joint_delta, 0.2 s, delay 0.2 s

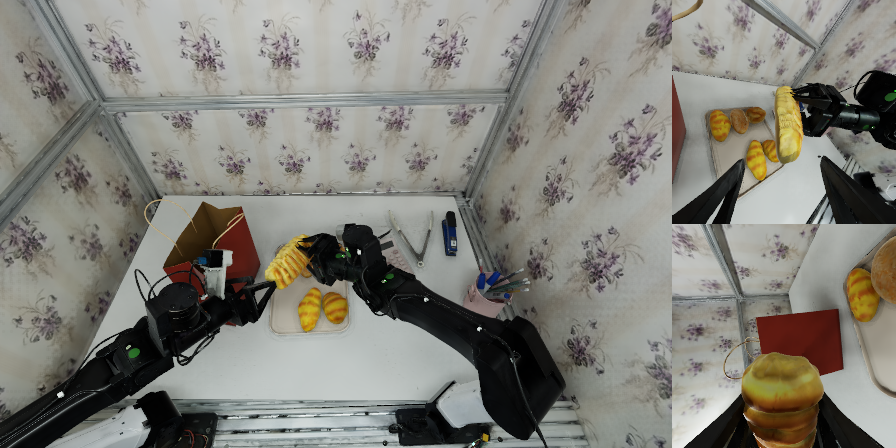R joints 36 81 52 10 -18 86, 315 3 248, 53 80 -29, -18 -23 -96, 56. L joints -46 44 37 -8 -3 -31, 223 86 266, 71 -65 -27, -48 -73 48, 74. Camera -136 -67 862, 66 -1 -75, -2 -100 0

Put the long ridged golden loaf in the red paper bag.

R500500500500500500484 L472611533572475493500
